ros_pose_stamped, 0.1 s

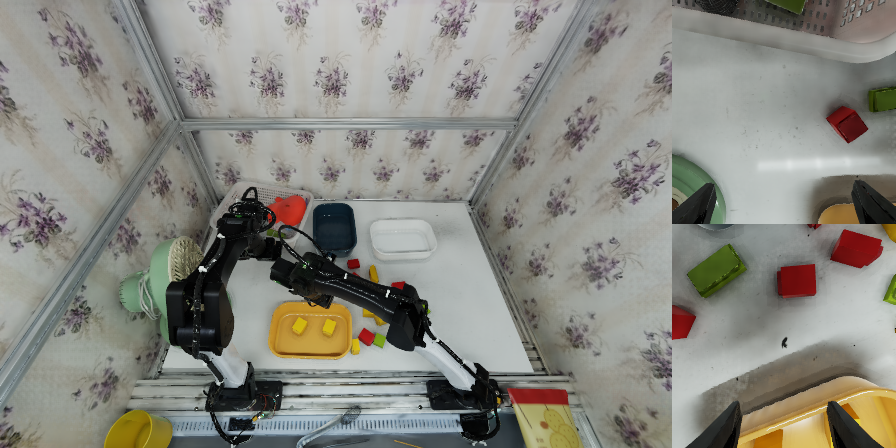R 262 102 99, 34 -13 -93, -44 -90 -4, 57. L 369 287 141, 26 -1 -97, -5 -100 0, 89. Camera -123 64 889, 64 -1 -77, -1 -100 1
right_pose: {position: {x: 0.2623, y: 0.1021, z: 0.0989}, orientation: {x: 0.957, y: -0.224, z: 0.182, w: 0.023}}
right_gripper: {position: 0.0570}
left_pose: {position: {x: 0.3688, y: 0.2867, z: 0.1409}, orientation: {x: 0.991, y: -0.024, z: 0.130, w: 0.002}}
left_gripper: {position: 0.0894}

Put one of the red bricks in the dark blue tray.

right_pose: {position: {x: 0.2932, y: 0.0790, z: 0.1036}, orientation: {x: 0.953, y: -0.200, z: 0.226, w: 0.028}}
right_gripper: {position: 0.0601}
left_pose: {position: {x: 0.3687, y: 0.2867, z: 0.1409}, orientation: {x: 0.991, y: -0.025, z: 0.129, w: 0.002}}
